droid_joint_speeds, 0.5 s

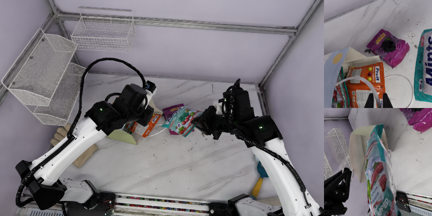R joints 25 72 86 -61 -26 66, 252 -95 326, 34 67 -66, -35 -56 -75, 9. L joints -39 80 88 -55 -6 -7, 302 81 304, 59 -34 -73, -50 -87 1, 7. Camera -100 6 942, 55 3 -84, 8 -100 2

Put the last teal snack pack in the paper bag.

[0.07, 0.02, 0.05, -0.05, 0.00, -0.01, 0.94, 0.00, 0.00, 0.00, 0.00, 0.00, 0.00, 0.97]
